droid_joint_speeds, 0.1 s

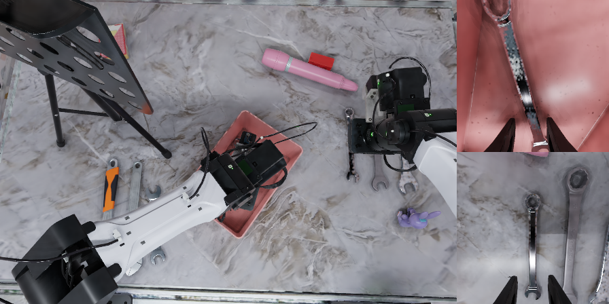R joints 6 101 71 -46 1 6, 369 -270 69, 25 0 -97, 0 -100 0, 31. L joints -52 118 83 -50 -5 -36, 263 0 18, 14 -2 -99, -27 -96 -2, 35. Camera 149 0 755, 26 2 -97, 3 -100 -1

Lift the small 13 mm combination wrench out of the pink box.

[0.00, 0.00, 0.00, 0.00, 0.00, 0.00, 0.67, 0.00, 0.01, 0.02, -0.02, -0.01, 0.01, 1.00]
